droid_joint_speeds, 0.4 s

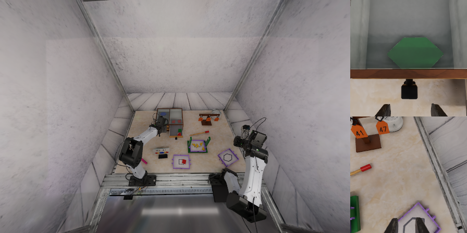R joints -30 47 58 -57 -10 -11, 217 -397 253, 68 -20 -70, -27 -96 1, 21. L joints -22 98 66 -26 -12 -18, 408 181 111, 57 -1 -82, -1 -100 0, 43. Camera -117 59 902, 65 -1 -76, -1 -100 0

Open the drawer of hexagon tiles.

[0.00, 0.00, 0.00, 0.00, 0.00, 0.00, 0.77, 0.03, 0.12, 0.01, 0.11, 0.02, 0.03, 0.52]
